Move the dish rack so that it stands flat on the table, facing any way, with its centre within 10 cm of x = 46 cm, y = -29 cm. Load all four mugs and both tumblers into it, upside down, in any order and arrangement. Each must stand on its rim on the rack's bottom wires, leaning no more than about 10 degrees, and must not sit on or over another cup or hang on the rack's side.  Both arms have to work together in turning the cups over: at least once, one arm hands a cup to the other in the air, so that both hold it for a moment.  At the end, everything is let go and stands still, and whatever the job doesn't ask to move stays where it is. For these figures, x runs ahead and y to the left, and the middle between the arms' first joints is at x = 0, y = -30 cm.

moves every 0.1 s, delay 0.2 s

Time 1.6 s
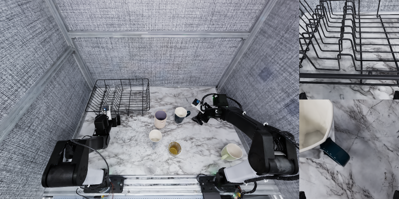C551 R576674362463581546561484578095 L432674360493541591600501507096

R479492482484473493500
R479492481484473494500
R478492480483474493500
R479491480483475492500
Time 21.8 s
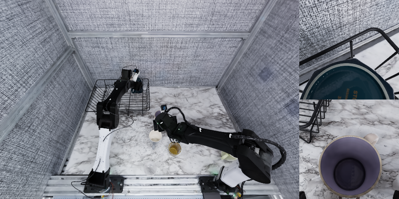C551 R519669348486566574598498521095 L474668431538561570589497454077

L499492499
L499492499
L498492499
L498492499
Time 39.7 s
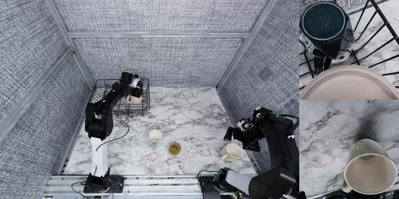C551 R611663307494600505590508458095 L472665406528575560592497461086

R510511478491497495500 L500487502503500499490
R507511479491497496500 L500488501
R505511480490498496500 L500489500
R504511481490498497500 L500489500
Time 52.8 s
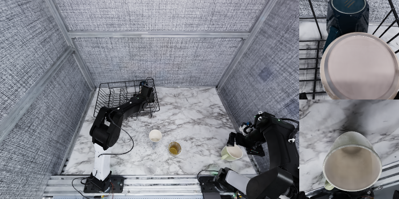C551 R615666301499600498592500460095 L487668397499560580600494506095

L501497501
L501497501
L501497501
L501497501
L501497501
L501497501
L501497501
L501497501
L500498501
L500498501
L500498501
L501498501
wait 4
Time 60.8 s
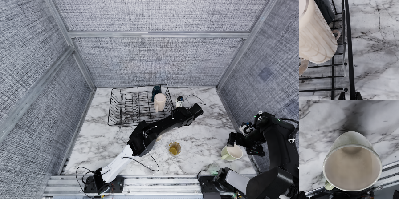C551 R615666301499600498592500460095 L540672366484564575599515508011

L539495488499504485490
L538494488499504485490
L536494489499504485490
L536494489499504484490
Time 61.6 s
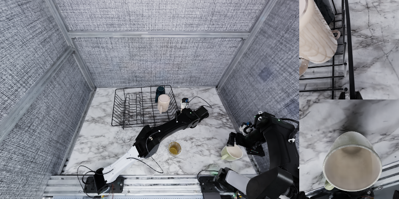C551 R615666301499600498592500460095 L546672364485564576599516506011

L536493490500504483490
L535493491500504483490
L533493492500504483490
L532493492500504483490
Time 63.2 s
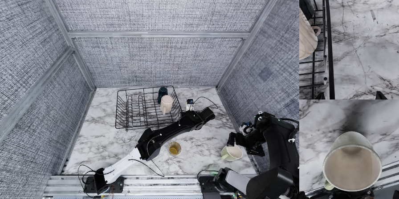C551 R615666301499600498592500460095 L558670360501566575600496501057

L491503504501499505500
L494495505502499502500
L494495505
L495496504
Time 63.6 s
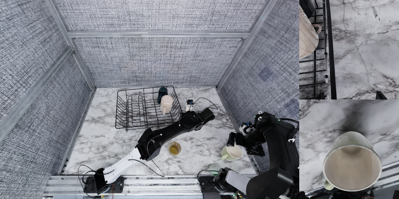C551 R615666301499600498592500460095 L557671360500567575600499501057

L496496502
L497497502
L499496501
L500494502
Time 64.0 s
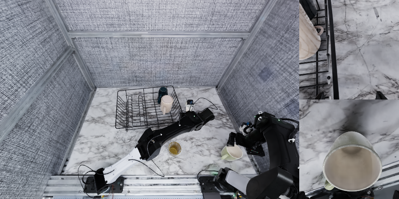C551 R615666301499600498592500460095 L556672360498566575600502501057

L501494502
L501495501
L500497501
L500498501
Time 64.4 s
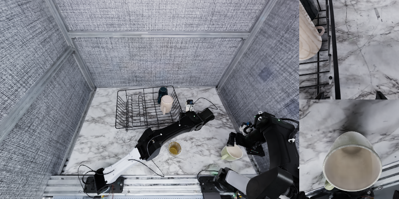C551 R615666301499600498592500460095 L556671360498565576600502501057

L500498501
hold
L499504500
L499504500
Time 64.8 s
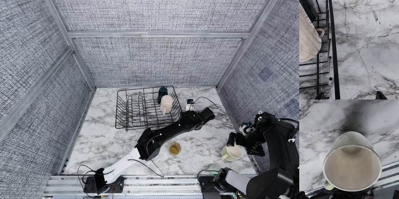C551 R615666301499600498592500460095 L556669360499565576600500501057

L499504500
L500504500
L500504500
L500504500
L500504500
L500504500
R504504505503500499500 L497500495498499502500
R508507511506500499500 L493495491497499504500
R508515511505500498500 L497493492498500502500
R506521511502499498500 L501500492498500502500
R503525509 L504505490496501500500
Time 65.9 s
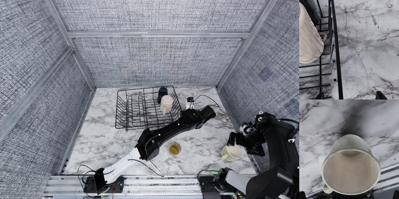C551 R616667302500600501591500459095 L556664360500564577600498501057

R503526507 L506502489495502497500
R503527505 L506496493492503490500
R502526504 L507490497489505484500
R501523503500499499500 L506479498489507477508
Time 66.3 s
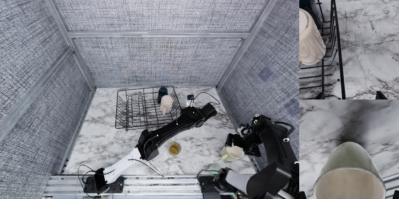C551 R617674303500600501591500459095 L555660359502565576600496501057

R500520502 L502466501490507472508
R500514499499499500500 L500455500492508466512
R499509496498500501500 L512443504497509459508
R499505496498500501460 L512457499496511462510
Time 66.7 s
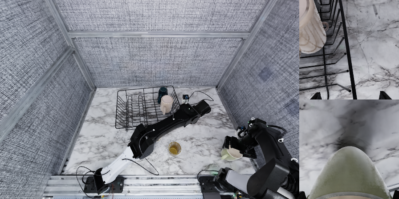C551 R617681302500600500591500460095 L551660358510574566599487500066

R499504497498499501460 L511470496496512465506
R499503498498499500460 L509477494496513466511
R499503498498499500460 L506476492497513466509
R499502497498499500460 L503469491499513465512
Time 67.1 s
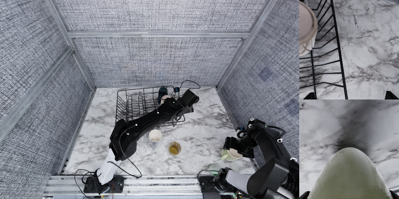C551 R617682302500600500591500460082 L546650359535571561591458497079

R499500496 L501463490501513463507
R499487500500500500490 L499461488502513463506
R498474503501500500490 L497462487503513463500
R488469509505500504490 L494462485504514464500
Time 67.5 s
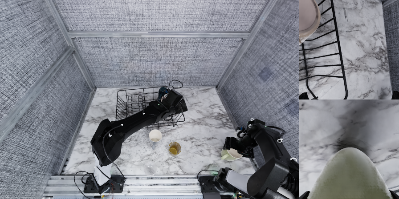C551 R617682302500600500591500460082 L540649357556563554577436495093

R479467516510501507490 L491462483504514464500
R465472519513501512490 L491461482505514467500
R455476518513502516490 L492460482505513469500
R453477518513502517490 L494460482506513471500
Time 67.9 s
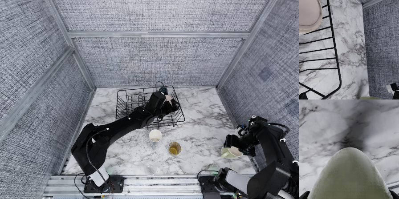C551 R614676304497600503592504460082 L531646354573547550557418494095

R452476520514502517490 L492462480505513473500
R452476521515502517490 L489464479505513474500
R451476522515502518490 L487464478505513475500
R464481517512502515490 L494468481505512480500
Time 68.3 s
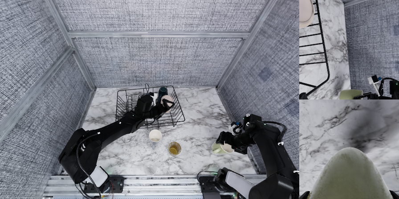C551 R601672308484598513590520462082 L525642352584530546537407493095

R463480517512502515490 L491468480505512481500
R461479519513501515460 L487469478504513481500
R453475522516499517460 L479472475502513480500
R451472524517499519460 L474475476501511481500
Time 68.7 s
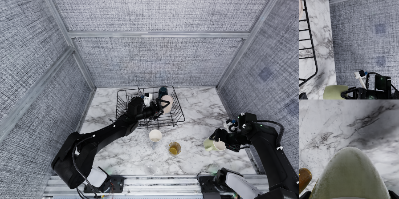C551 R591668311474594522587533464081 L519637349589516542521402493095

R452470525518499520490 L472478476501511482500
R452468526518499520490 L470481477500510484500
R453465527519498521490 L473483478500510486500
R452461528520497521490 L477485478500509488500
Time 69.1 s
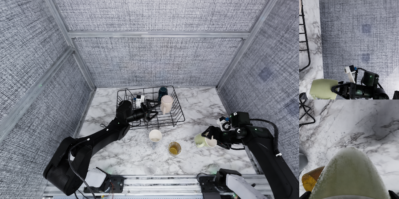C551 R578664315462587531584546471081 L508635347592504540506400498095

R454459529520497521490 L482487478501510490500
R454456529521496521490 L490488480502509493500
R454452530522496522490 L498490483504508495500
R456451529523496521490 L503491485505508497500
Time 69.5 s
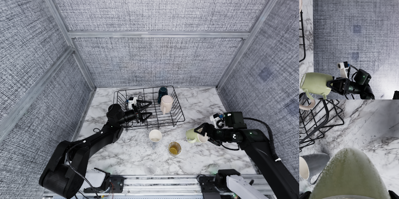C551 R566659320451578538577560478081 L499634345592497539495400503095

R455446529524495522490 L504493487505507498500
R455442529526495523490 L504495488504506499500
R458440528526495522490 L503496489503505499500
R458436528527494523490 L503497491503504499500
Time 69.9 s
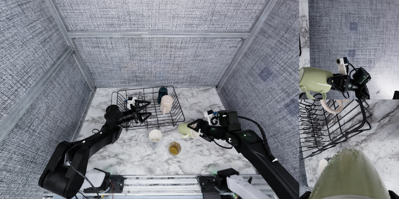C551 R556654325441567545569571486081 L498632343593494537492400502095

R458432528527494524490 L502498493502503500500
R462434525527494523490 L501498497
R462430523528494524490 L500499499
R464426521530494524490
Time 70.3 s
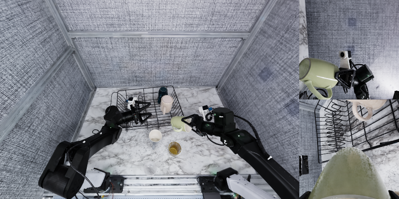C551 R546647331432553550559581496081 L499631341594492533492400500095

R472432517527494521490
R477434513526495519490
R476438512525495519490
R472442512525494519490
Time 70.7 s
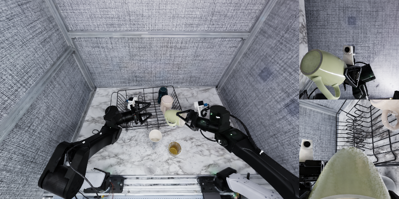C551 R538641336425538554549587506081 L499631341594492532492400500095

R472445511524493519490
R476445510523494518490
R481446507522495517490
R484448503521496515490
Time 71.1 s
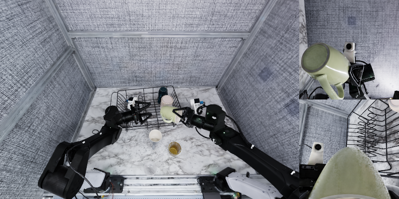C551 R532639340421529553541590512081 L499631341594492532492400500095

R487453501519496513490
R488457501517496512490
R488460502516496511490
R488462501516496511490
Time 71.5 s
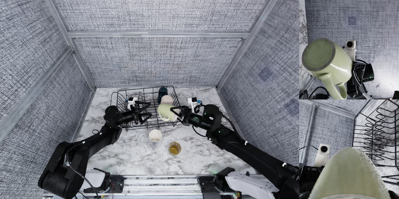C551 R529638342419523553536592516081 L499631341594492532492400500095

R489460499516496511490
R491457499517496511490
R493454499518497511490
R493453499518497510490
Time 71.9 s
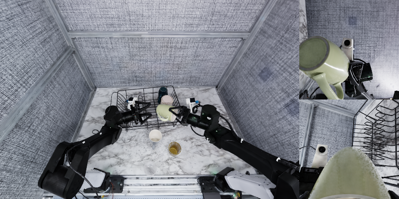C551 R528640342418523552535592514081 L499631341594493532492400500095

R494454498517497510490
R494455498517497510490
R494456499517497509490
R496459499516498508490
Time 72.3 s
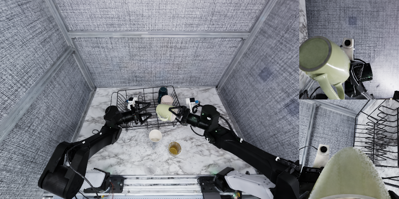C551 R527639342417521552534593516081 L499631341594493532492400500095

R498464500514499507490
R499468501512500506490
R499473501510500505490
R499479502507501504490
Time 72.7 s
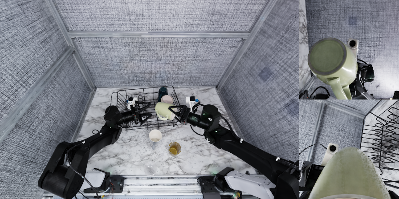C551 R526634342415515551530593523081 L499631341594493532492400500095

R500486502505501502490
R500492502
R501497502
R501501502
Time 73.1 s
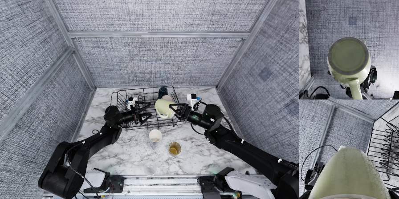C551 R526629342415508551526592530081 L499631341594493532492400500095

R501503502
R501503501
R501503501
R501503501
R501503501
R500503501
R500503501
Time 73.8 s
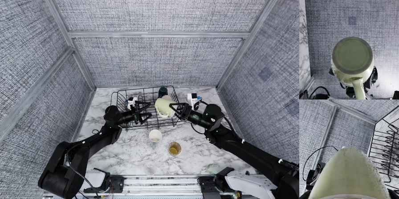C551 R526628342415507552526592531081 L499631341594493532492400500095

R500503501
R500503500
R500503500
R500502500 L507492504506499497500
L513484508512498495500
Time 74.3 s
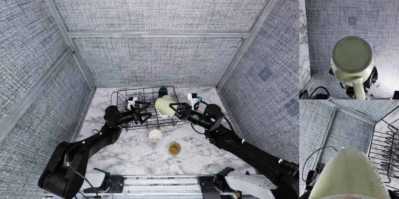C551 R526628342415507552527591531081 L499631341594493532492400500095

L521489514512498494500
L527498517508498495500
L530504518504497497500
L531502517502497498500
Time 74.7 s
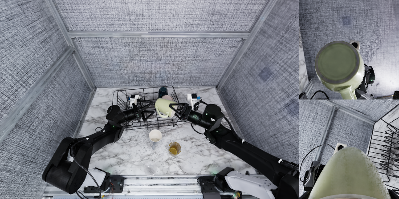C551 R526628342415508552527592530081 L503628343594487531489401492095

L531498515502497499500
L530498514
L524503511500498500500
L519504509
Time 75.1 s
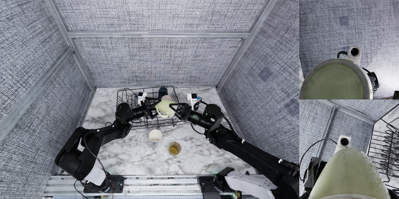C551 R526628342415508552527592530081 L513627346594484530486402489095

R500503499 L509507506
R500503499 L502510503498499501500
R500503499 L500511502498499501460
R499503499 L500511502498499501460
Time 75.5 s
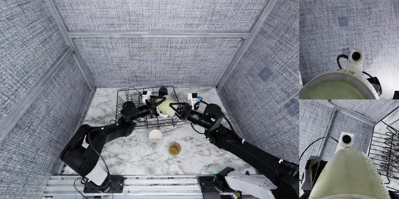C551 R526628343416507553527591530081 L518626348594483531486402488095

R500506500 L500507501500499500460
R500506500 L499506501500499500460
R500506500 L499507501500499500460
R500506500 L499506501
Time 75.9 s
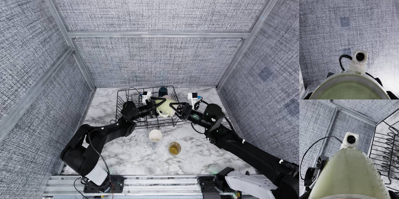C551 R526627342415506553526591532081 L518627348594485531487401490077

R500506500 L500506501
R499507499497499500515 L498492498505500497490
R499507498497498500515 L497477495510500495490
R510514493495499498514 L491477502511500497490
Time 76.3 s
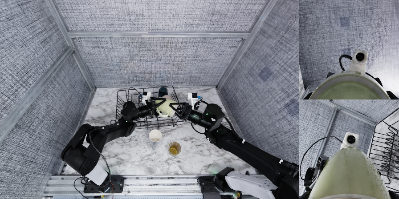C551 R526627342415507553527591532081 L518628348594484531487401490077

R521524488493499496500 L485476508512501498490
R526531484492500493500 L484481510514501504490
R525538482491500491500 L485487513515500509490
R515550478490497485500 L489489509516501513490
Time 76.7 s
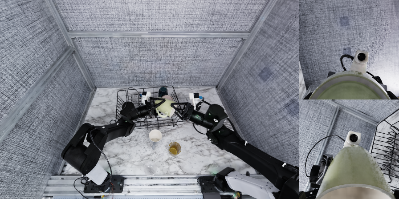C551 R529626340415506552526591532095 L516628349594484530487402487077

R508562476489495480500 L493490506517503516490
R505566476489494479500 L493488503516503515490
R505569473489494475500 L489485504519503517490
R506568470490493472500 L485483505521504518490
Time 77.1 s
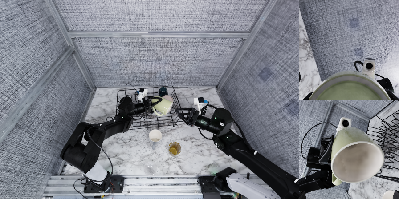C551 R533631335415514551533589532095 L513632354595494530501403478077

R507565468491493469500 L481482507523504520490
R509563469491493467500 L479484509523504521490
R511558472491493466500 L479487510523505522490
R512551474492493466500 L480489511522505522490
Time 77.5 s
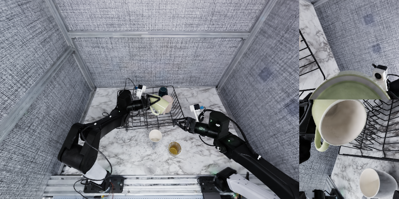C551 R534644327417534544550581531095 L508635359595508530519409464077

R514545476492494466500 L482490514522506522490
R515544477492494465500 L483495518520506522490
R517540478492494465500 L484503524518505522490
R518537480492494465500 L484508527517504523490
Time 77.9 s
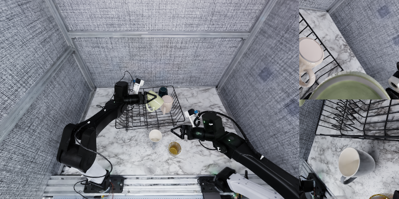C551 R534653321426557536567566533095 L502633366592522532537425446077

R519534481492494466500 L487509530517504523490
R519532481492494466500 L489506532517504523490
R519531480492494466500 L493505534518505522490
R518529479493495466500 L496505534517505522490
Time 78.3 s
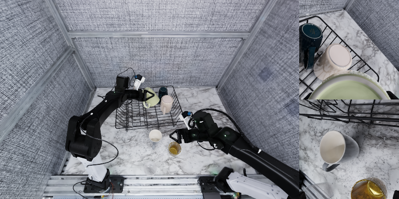C551 R534658317442576530580547537095 L498639377585538535552445434077

R518529479493495467500 L498507534517505521490
R519529479493495467500 L500507534516505520490
R521525484493497473500 L500501524513504515490
R520525483493497474500 L505499524513505514490
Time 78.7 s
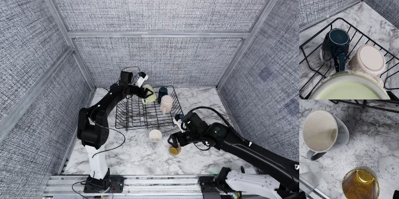C551 R533662313460588524586528542095 L496646390576551540560469426077

R517524481494496475500 L510497526514505514490
R514522481494495477500 L513492524513505510490
R516521482494496479500 L515499519510504509490
R519518485495498481500 L514503513506504507490
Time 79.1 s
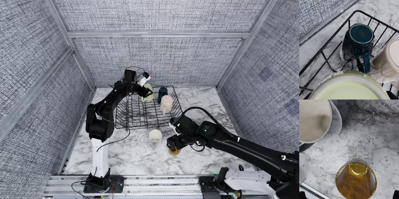C551 R533666310474595520587514547095 L496653400567559545562488423077

R518517486495498482500 L514502513505503506490
R518514487495499484500 L512494509504503503490
R519512490495501486500 L509491503502502500490
R520511491495501488500 L507488499502502499490
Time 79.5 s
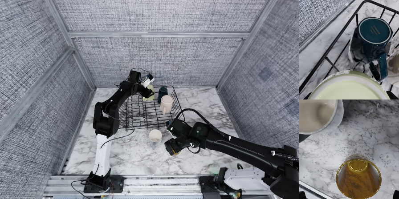C551 R532669307482597518586506551095 L499661405562564545561497421077

R519510491495501489500 L507487498502502498490
R519511491495501489500 L507490498501502498490
R519511491495501489500 L508492497500502497490
R517509492496501490500 L508495497500502497490
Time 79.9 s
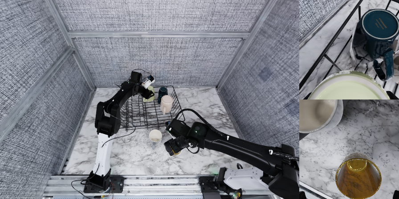C551 R532669307485597517586505551095 L499664405560566545561499421077

R514506493497501493500 L508497496499502497490
R510504495498501495500 L508498496499502497490
R506502496498501497500 L508496497500502497490
R503502498 L509493497500502497490
